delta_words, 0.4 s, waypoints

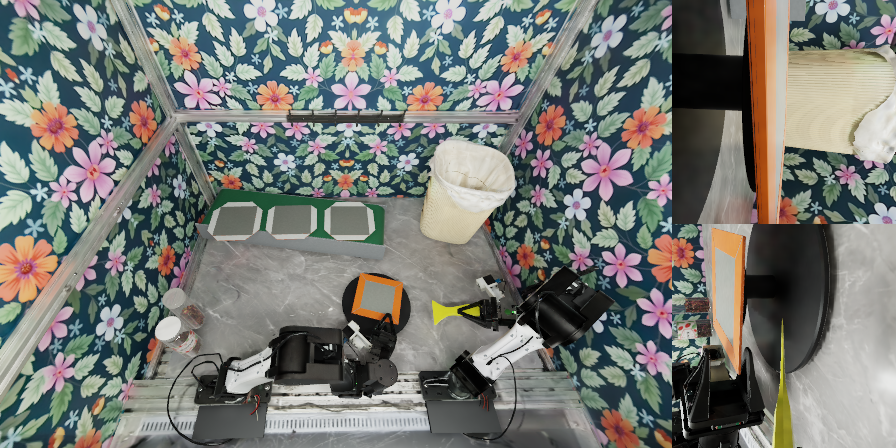R 377 787 321, -87 42 25, 43 90 0, 7. L 160 819 305, 32 6 94, 1 -100 6, 45. Camera 898, 1 77 64, 100 -1 0

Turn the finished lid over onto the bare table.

R left 6 up 11 near 4 tipnear 2 tipleft 3 close 7 L right 1 down 4 away 4 tipaway 0 open 1
